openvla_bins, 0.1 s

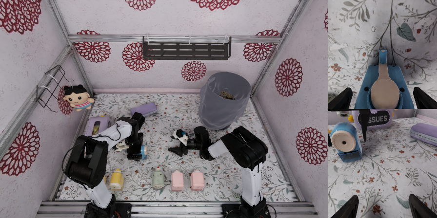R 46 192 941, -90 5 42, 26 -73 64, 75. L -135 224 894, 9 65 75, -2 -76 66, 88. Camera 879, 0 -65 -76

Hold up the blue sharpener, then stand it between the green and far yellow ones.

128 128 128 128 128 128 215 128 128 128 128 128 128 223
